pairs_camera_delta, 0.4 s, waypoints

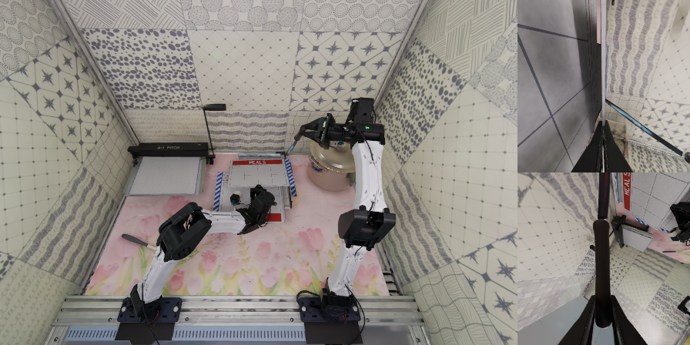R 159 -145 758, -80 -17 57, -28 95 -11, 22. L 0 65 963, 0 -57 82, -2 -82 -57, 2. Camera 888, 1 -64 -77

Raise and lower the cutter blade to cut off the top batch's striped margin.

R: position x=+0 y=-1 z=+0 rotation rx=-0.1 ry=+0.0 rz=+0.3 grip=-4 | L: position x=+4 y=-2 z=+18 rotation rx=-3.8 ry=-0.2 rz=+0.1 grip=-2
